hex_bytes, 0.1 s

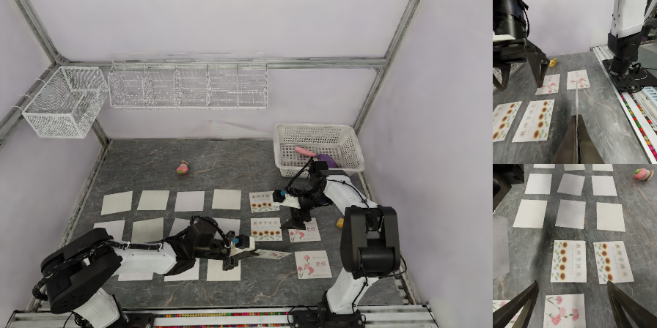R 128 787 420, -66 75 -1, -5 -3 100, 91. L 30 773 281, 94 35 3, -1 11 -99, 2. Camera 883, 1 78 63, 100 -1 0

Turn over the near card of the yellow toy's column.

86F8978597F47DD8060027E97FF82280B7C9547FFF
